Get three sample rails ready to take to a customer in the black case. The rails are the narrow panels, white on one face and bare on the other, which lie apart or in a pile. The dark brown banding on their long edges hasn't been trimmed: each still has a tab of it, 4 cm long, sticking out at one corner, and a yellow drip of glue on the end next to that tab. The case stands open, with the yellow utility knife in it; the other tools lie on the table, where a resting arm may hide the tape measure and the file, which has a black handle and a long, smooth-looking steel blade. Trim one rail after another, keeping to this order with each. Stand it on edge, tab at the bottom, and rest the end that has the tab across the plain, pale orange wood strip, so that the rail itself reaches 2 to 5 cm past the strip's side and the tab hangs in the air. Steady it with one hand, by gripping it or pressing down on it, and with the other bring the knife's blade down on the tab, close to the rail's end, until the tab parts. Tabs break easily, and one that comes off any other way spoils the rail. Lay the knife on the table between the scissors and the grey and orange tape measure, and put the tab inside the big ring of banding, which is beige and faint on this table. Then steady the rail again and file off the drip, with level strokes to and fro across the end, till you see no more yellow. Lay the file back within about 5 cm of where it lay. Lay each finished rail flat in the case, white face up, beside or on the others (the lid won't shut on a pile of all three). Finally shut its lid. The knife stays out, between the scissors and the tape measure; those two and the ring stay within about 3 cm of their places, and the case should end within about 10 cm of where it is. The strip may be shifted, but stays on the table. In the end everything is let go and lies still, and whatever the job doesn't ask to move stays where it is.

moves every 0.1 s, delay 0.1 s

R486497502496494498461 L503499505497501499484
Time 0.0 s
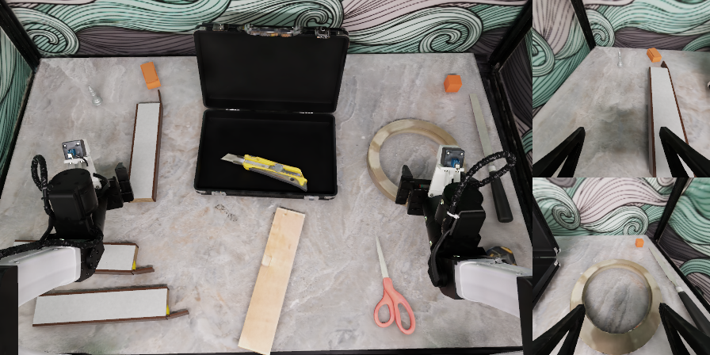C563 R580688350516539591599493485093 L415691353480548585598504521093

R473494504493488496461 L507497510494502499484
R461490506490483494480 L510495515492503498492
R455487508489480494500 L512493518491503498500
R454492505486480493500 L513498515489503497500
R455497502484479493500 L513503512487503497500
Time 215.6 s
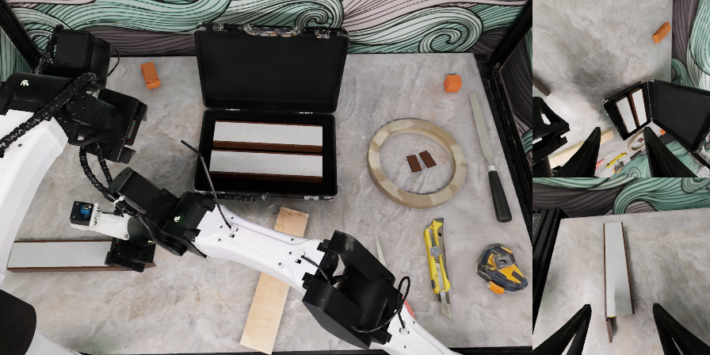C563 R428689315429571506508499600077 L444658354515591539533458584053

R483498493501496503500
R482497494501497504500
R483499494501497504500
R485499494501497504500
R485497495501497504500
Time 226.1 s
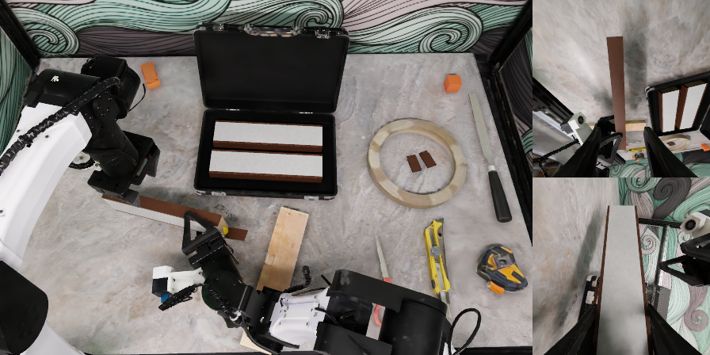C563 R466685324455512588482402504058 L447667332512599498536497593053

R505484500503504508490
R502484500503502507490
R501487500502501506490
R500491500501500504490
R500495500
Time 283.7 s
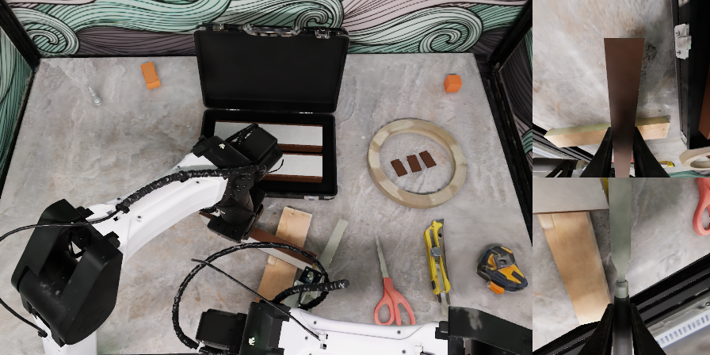C563 R508698275518597518587492452020 L489695322510599497547498588022

R489509505497499505490 L497504499
R494509513497498505490 L497504499
R497509518497497504490 L497504499
R498509519497496504490 L497504499
R498509517498496504490 L497504499
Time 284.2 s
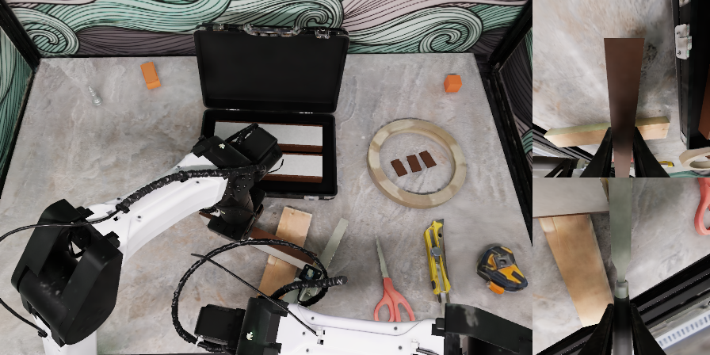C563 R508699278519597517586492450020 L489695322510599497546498589022

R493508505498495505490 L496504500
R488507494498495505490 L496504500
R483506486499496505490 L497504499
R481506481499496505490 L497504499
R479506479498497505490 L497504499
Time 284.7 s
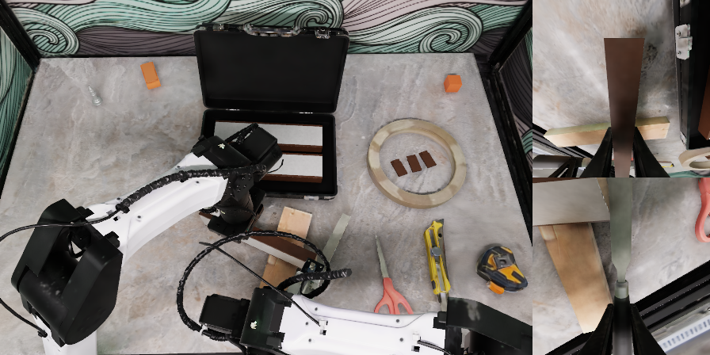C563 R509699278518597517587492452020 L489695322510599497546498589022

R479506481498498505490 L497504499
R484506493498499504490 L497504499
R490508503498499504490 L497504499
R495509512497499503490 L496504499
R498509517497498503490 L496504499
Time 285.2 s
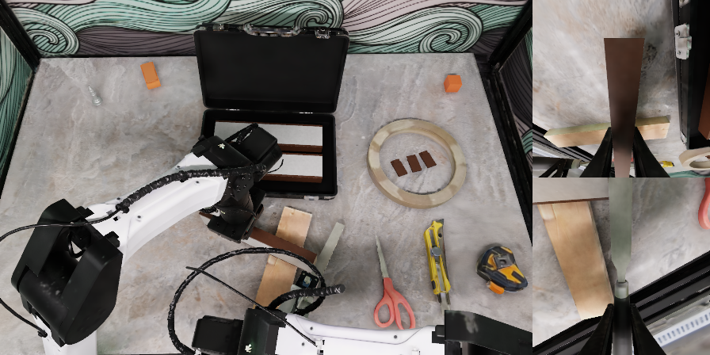C563 R507699275517597517587493452020 L489695322510599497546498589022

R500509521498498503490 L497504499
R502509521499496503490 L497504499
R496508510500496503490 L496504500
R491506500500495503490 L496504500
R486505490500496504490 L497504500
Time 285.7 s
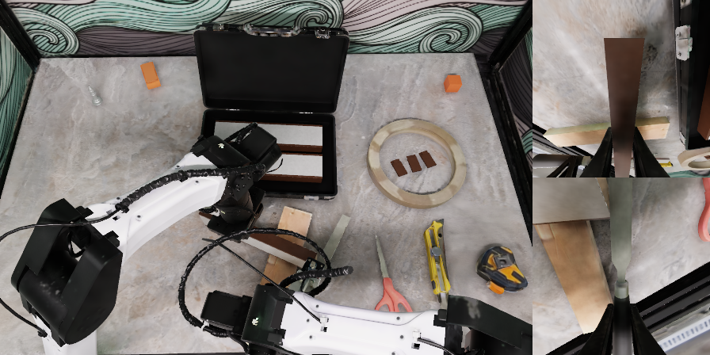C563 R509700280518597514586492450020 L489695322510599496545498589022

R483505485500496504490 L497504499
R480505481500497504490 L497504500
R479505481500498504490 L496504500
R484505492499499503490 L497504500
R490507503499499503490 L497504500
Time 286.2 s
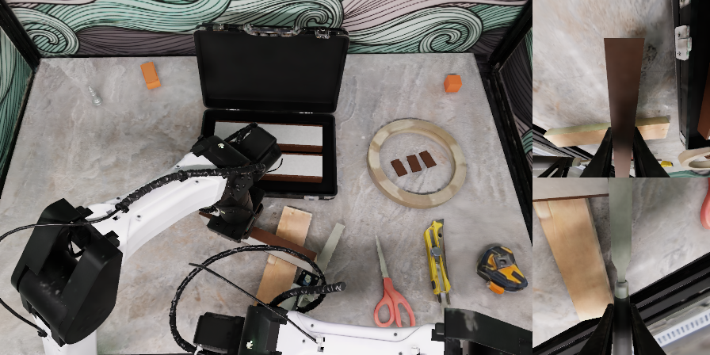C563 R507699274517597516588493452020 L489695323511599496546498589022

R495508512499499503490 L497504499
R499508518499498503490 L497504500
R502508522499498502490 L497504500
R503508524499496502490 L497504500
R498507513500496503490 L497504499
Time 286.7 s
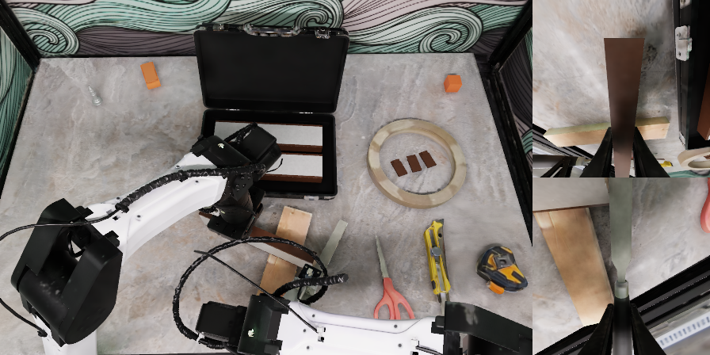C563 R508700278517597515586492450020 L489695323511599496545498589022

R494506503500495503490 L497504500
R488505493501495503490 L497504500
R485505487501496503490 L497504499
R482505481501496504490 L497504500
R480505480500498504490 L497504499
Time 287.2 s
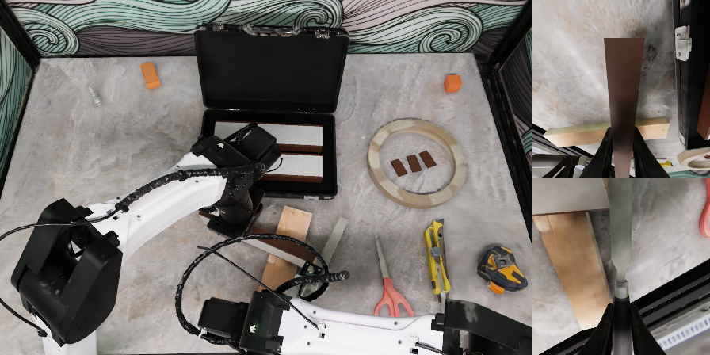C563 R508700276517597515587492452020 L489695323511599497545498589022

R491501487500499504490 L497504499
R503497493499499503490 L497504499
R516493497 L497504499
R524491499 L497504499
R528493500 L497504499
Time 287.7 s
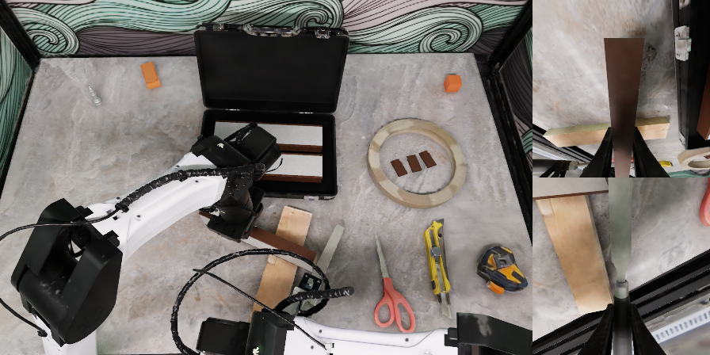C563 R508697273513598517588496453020 L489695323511599497545498589022

R522499499498499498490 L497504499
R521502500498500496490 L497504499
R520503500498500496490 L497504499
R521502501498500496490 L497504499
R520501501498500497490 L497504499
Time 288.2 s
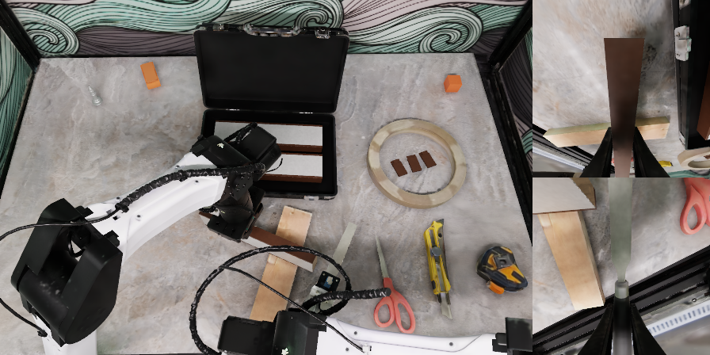C563 R514694273511598517588498453020 L489695323511599497545498589022

R518502501498499497490 L497504499
R517503500498499497490 L497503499
R517503500498499496490 L497504499
R517503500498499496490 L497504499
R514504500498500496490 L497504499
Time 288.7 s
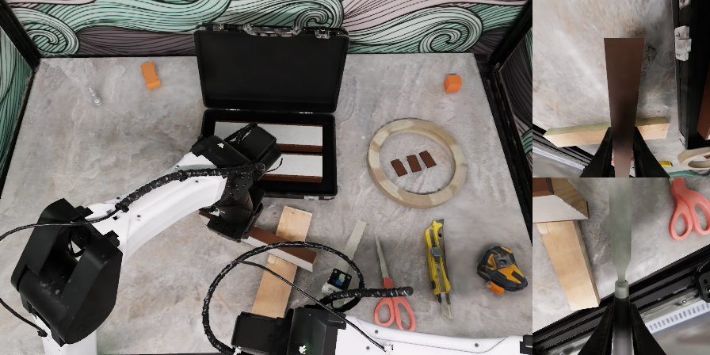C563 R517692273511598517589498453020 L489695323511599497545498589022

R512506500498500496490 L497503499
R510507500498500496490 L497504499
R509507500498500497490 L497504499
R509507499498500497490 L497504499
R508507499498499497490 L497504499
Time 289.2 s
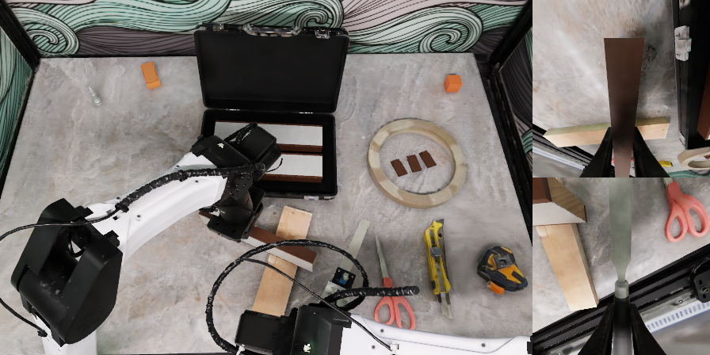C563 R519691273512598517588498453020 L489695323511599497545498589022

R506506499 L497504499
R503503499 L497504499
R501502499 L497504499
L497503499
L497503499
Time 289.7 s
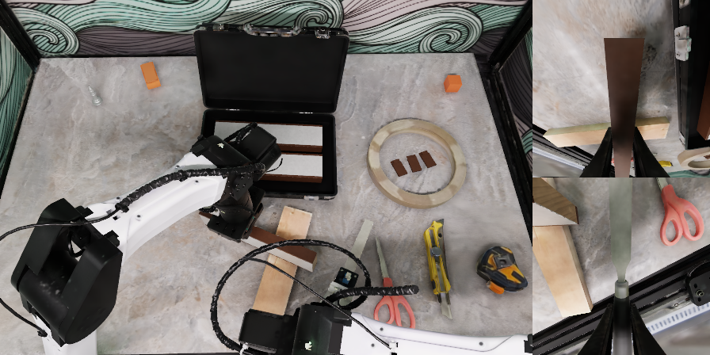C563 R521693274514598516589495454020 L489695323511599497545498589022

L497504499
L497504500
L497504500
L497504499
L497504499
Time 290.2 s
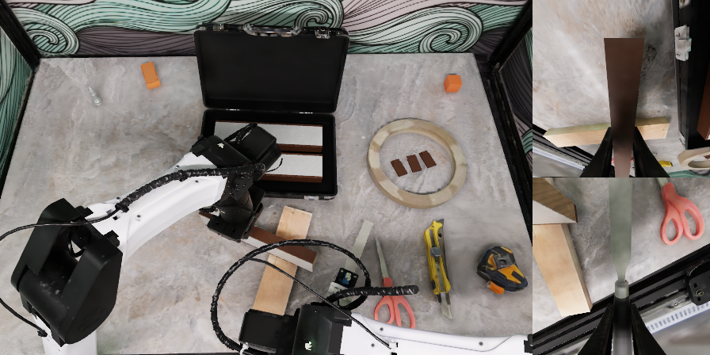C563 R521693273514598515589495454020 L489695323511599497545498589022

R509497508 L495489500
R519494517501498500490 L494474500
R519493516 L494471501
R522490518501495500490 L494458501
R526490521501493499490 L494448501502502501490
R523493517501494498490 L493455500
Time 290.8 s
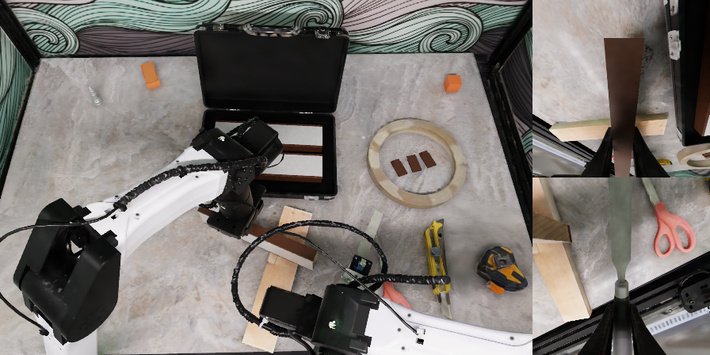C563 R527691279512598515589497454020 L489691323509599495545500589022

R525492519501493498490 L492458498502506501490
R527492520501492497490 L489461496502511502490
R533491525502492497490 L491462497503517502490
R535491527502491498490 L493467499505522502490
R535492527502489497490 L493474498505526503490
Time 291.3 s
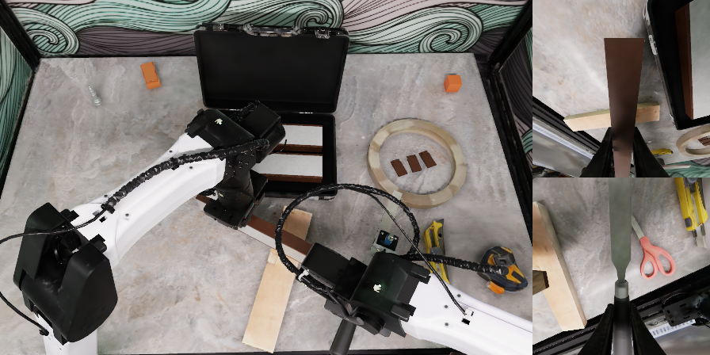C563 R538688288510598515590498456020 L489682324507600496553500585022

R534494528501489497490 L494478497505529504490
R533496528501488497490 L495479499505530504490
R532497528501488498490 L498481499506531503490
R530498529502487499490 L499482499506531503490
R528499531502487500490 L498482500506532503490
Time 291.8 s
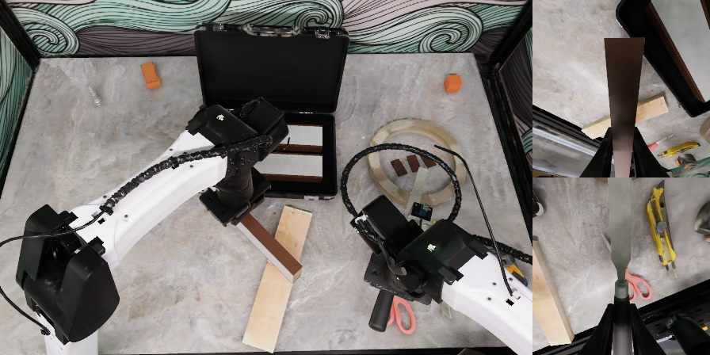C563 R556686299512598515592495460020 L488680324502600498578499562022

R526500532503487501490 L498482502506532503490
R526501533503487501490 L499481504506532502490
R525502534502487501490 L500481505507532502490
R525502536502487501490 L500481505507532502490
R524500539504487502490 L501481506507532503490
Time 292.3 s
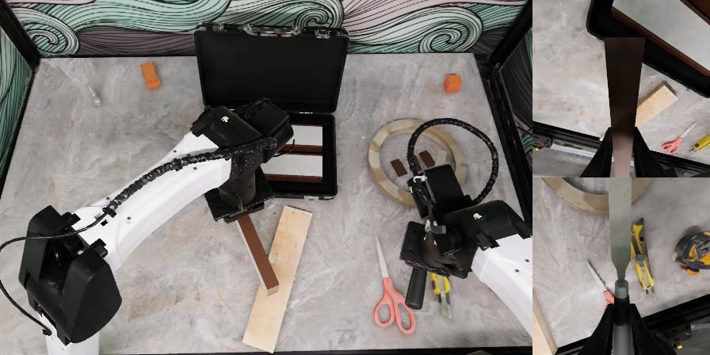C563 R569688306512598514594494466020 L489679324500600501594499535022

R524496543506487502490 L502480507507531503490
R525494546507488502490 L504480509507531504490
R526494546507488502490 L503481508507531506490
R527495545507489502490 L503481509507530508490
R527495545507489502490 L502481509507530510490
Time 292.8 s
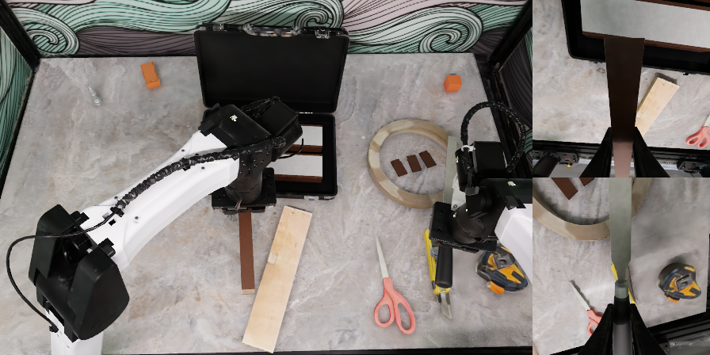C563 R584690317509599513596494474020 L491679327497600506600503498022

R527495545507489501490 L502480510508529511490
R528495546507489501490 L501480510508529512490
R529495545507490501490 L501480511508528513490
R530495545507490501490 L501480513508528513490
R530496544506490501490 L501479515509528513490
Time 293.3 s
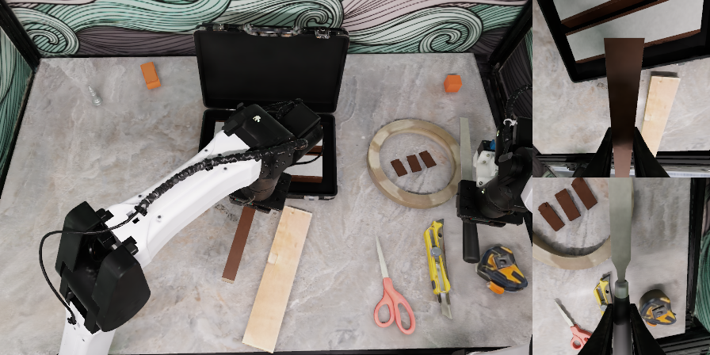C563 R597690329507599514598496481020 L495679330488598514593516468022

R530496544506490501490 L501479515510528514490
R531497543506491501490 L502478516511528513490
R530497541506491502490 L503478518511528513490
R530498540505491502490 L504477521512528512490
R530498539504491502490 L506476525513528512490
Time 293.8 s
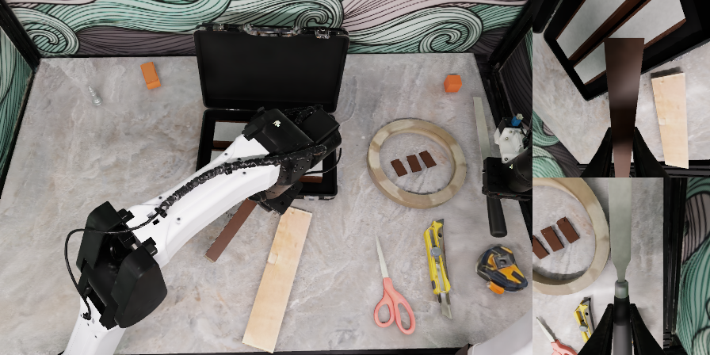C563 R611691341506598517599496488020 L497679334481595525575531442022

R527501537504492502490 L507476526515528511490
R525504534504492502490 L509475528516528510490
R517515526503494502490 L509475529516528510490
R510523521503495502490 L509475530516527509490
R503531515503496502490 L509472531517527509490
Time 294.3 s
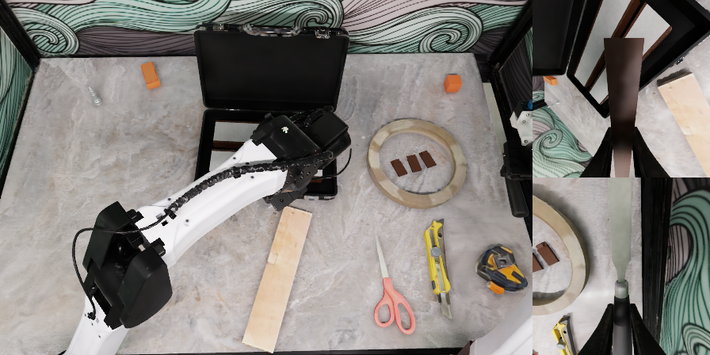C563 R622696349504599516600497494020 L500680341481590540550544425022

R500534516505497501490 L510470533519527508490
R500534514505498501490 L510466535520527506490
R500533514505498501490 L511459538522527504490
R501521515506499501490 L513450540523527501490
R501511515506499501490 L513444544525526500490
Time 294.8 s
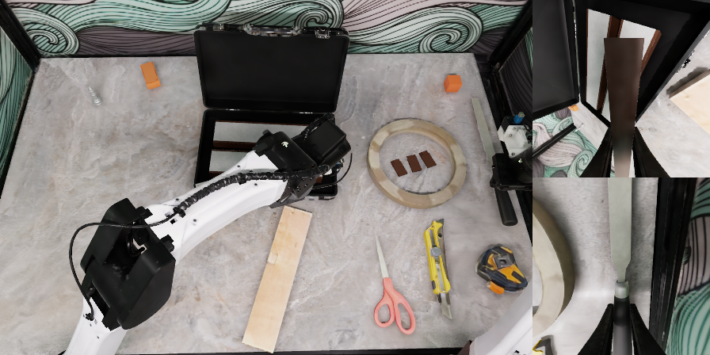C563 R622706350503599516600497496020 L503686347486585551520553418022

R500506512505499501490 L512445545525523499490
R499505511504499501490 L511449543524520499490
R499505510503499502490 L510451535521515498490
R498505509503499502490 L509453529518511496490
R498504508503499502490 L509454525516507494490
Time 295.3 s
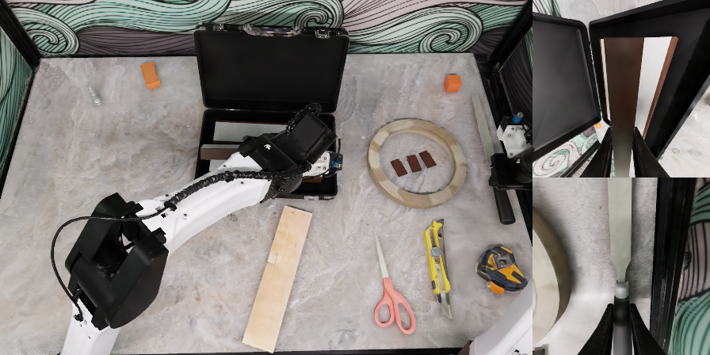C563 R622708351503598518600497496020 L504686358497578563496563422022

R499501507 L508457522515504493490
R500499504 L507459520513503493490
R500499504 L506462519512502494490
R500499504 L505464519512501494490
R500499503 L505468519511501494490
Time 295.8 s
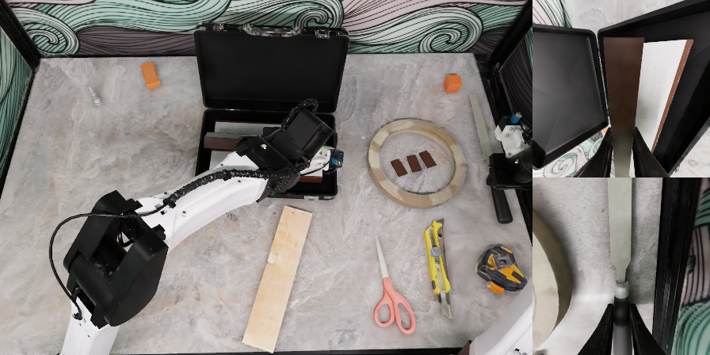C563 R622709352502598519600499497020 L506685362501574567493567426022

R500499503 L505470517511501494490
R501499503 L504471515510501495490
R501499502 L504471513509501495490
L504469513508500495490
L504469513508500495490
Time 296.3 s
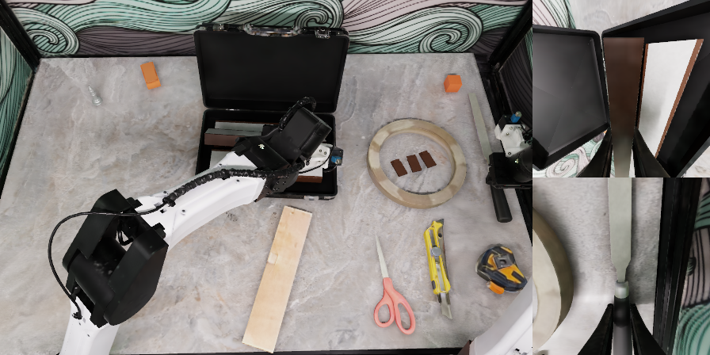C563 R621709353501598520600499497020 L506685363502573569493569428022

L504469512508500495490
L504470511508500495490
L505471509507500495490
L504474507506500496490
L502477505505499497490
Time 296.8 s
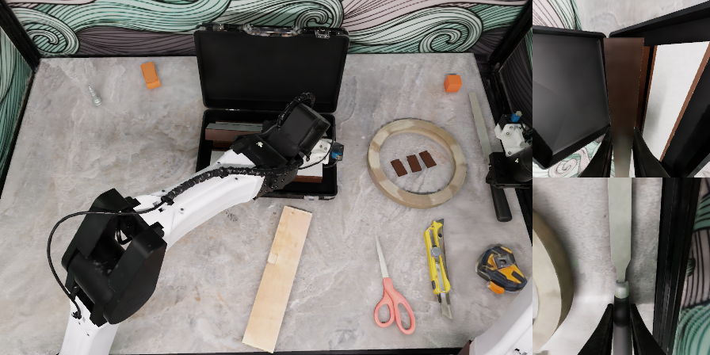C563 R621708353501598521600499497020 L507683365504570571493571430022

L500483502504499498490
L499489500
L498495500
L499501499
L499504499
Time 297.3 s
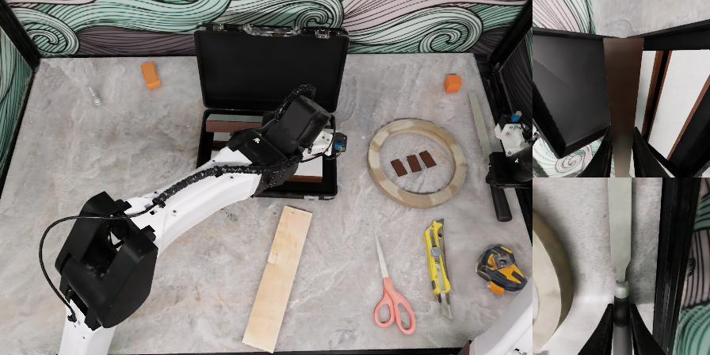C563 R621708353501598521600499497020 L507677367506567574496574433022

L499505499
L500505499
L500504498
L500504499
L500504499
L500504499
L500504499
L500504499
L500504499
L500504499
L500504499
R500500500499500499522 L499504499
R500500500499500500522 L499504499
R499500499499500500519 L499516502
R497503496 L500526504
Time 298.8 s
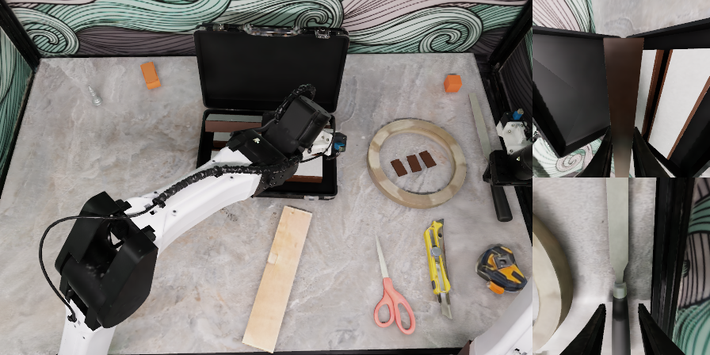C563 R623707355503598522600498497041 L507678366505567574496574433022

R497505495 L501527505
R497505495 L502529507
R497505495 L502529508
R497505496 L501528507
R498504496 L500525507
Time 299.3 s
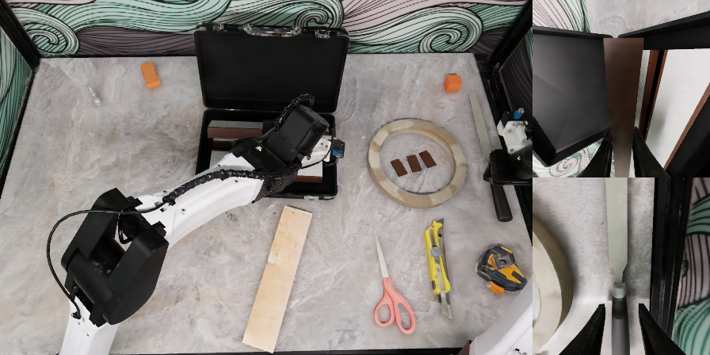C563 R622707354503598522600498497041 L507685367505567574496574433022

R498504497 L500519506
R499504497 L500517505
R499503498 L500518505
L499521504
L499523504
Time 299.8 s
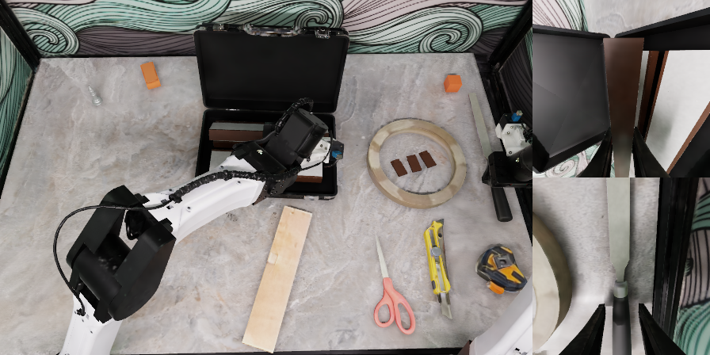C563 R622708353502598520600498497041 L508687368506566575497575434022

L498524504
L499519504
L499516503
L499513502
L499513502
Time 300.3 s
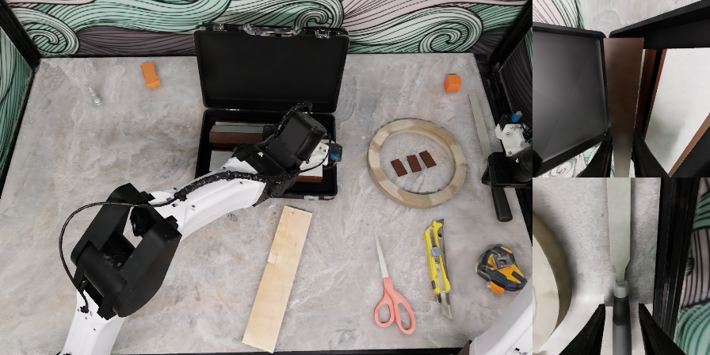C563 R622709353502598520600499497041 L507690369505566575497575434022

L499513502
L499513502
L499512501
L500509500
L501504500
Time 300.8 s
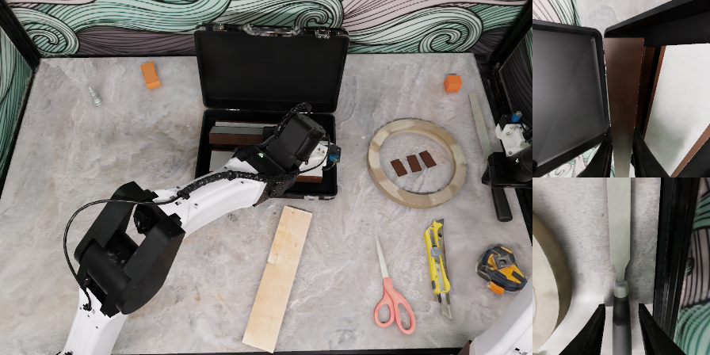C563 R622709353502598520600499497041 L507693369504567574496574433022

hold
hold
hold
hold
hold
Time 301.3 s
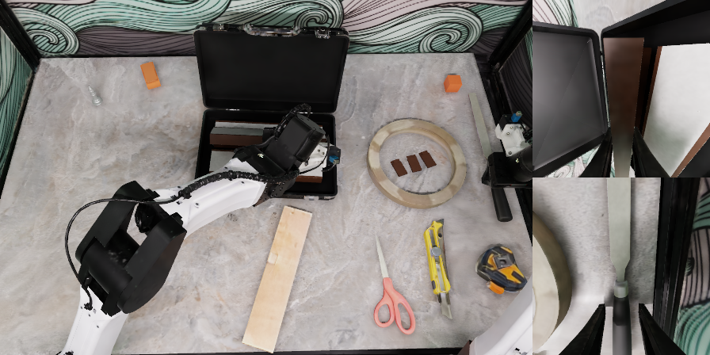C563 R622709353502598520600499497041 L507693369505567574496574433022

L500499500500500500516
L500499500500500500516
L500499500500500500531
L499500499499500500517
L499501499499500500508
hold
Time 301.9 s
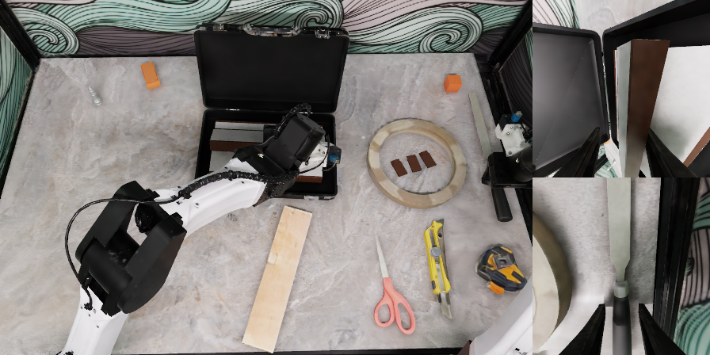C563 R622709353502598520600499497041 L507693369506567574496574433053

hold
hold
R500484501 L499499494
R499469501501500500500 L499496488
R499455502 L498495483
R500458504504500499500 L498493484
